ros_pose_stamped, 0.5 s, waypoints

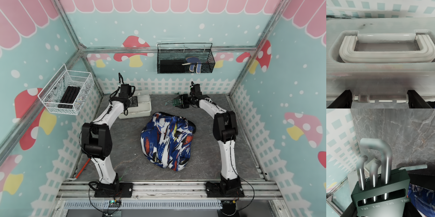R 553 -63 120, 38 72 -58, -74 -14 -65, 51. L 506 267 170, 66 9 -75, 12 -99 -1, 73. Camera -111 43 881, 62 -1 -78, 0 -100 1
right_pose: {position: {x: 0.5526, y: -0.0626, z: 0.1197}, orientation: {x: -0.755, y: 0.470, z: 0.035, w: 0.455}}
right_gripper: {position: 0.0506}
left_pose: {position: {x: 0.5061, y: 0.2672, z: 0.1703}, orientation: {x: -0.933, y: -0.056, z: -0.354, w: 0.028}}
left_gripper: {position: 0.0732}

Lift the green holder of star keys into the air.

right_pose: {position: {x: 0.5524, y: -0.0335, z: 0.1652}, orientation: {x: -0.759, y: 0.375, z: 0.006, w: 0.533}}
right_gripper: {position: 0.0089}
left_pose: {position: {x: 0.5376, y: 0.2747, z: 0.2148}, orientation: {x: -0.932, y: -0.061, z: -0.356, w: 0.026}}
left_gripper: {position: 0.0708}
